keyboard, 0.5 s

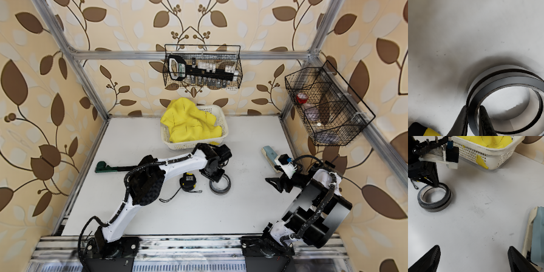R 297 722 380, -63 55 55, 67 2 74, 77. L 43 823 417, 10 98 15, 82 0 -57, 11. Camera 859, 0 77 63, 100 0 0

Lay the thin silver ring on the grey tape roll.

L> r1 s1 z40
